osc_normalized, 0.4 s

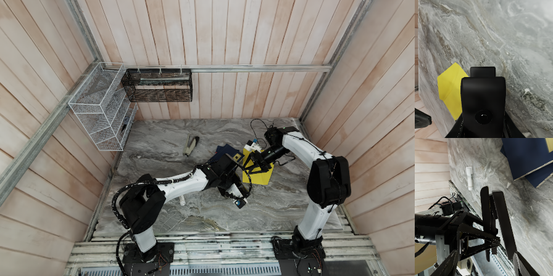R 283 -120 157, -26 76 -60, 14 -58 -80, 64. L 228 -77 98, 8 -63 -78, -38 70 -60, 32. Camera -126 63 876, 64 -1 -77, -2 -100 -1

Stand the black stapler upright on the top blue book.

[0.116, -0.275, 0.021, -0.002, 0.000, -0.217, -0.37, 0.100, 0.018, 0.017, -0.004, 0.091, 0.212, 0.53]
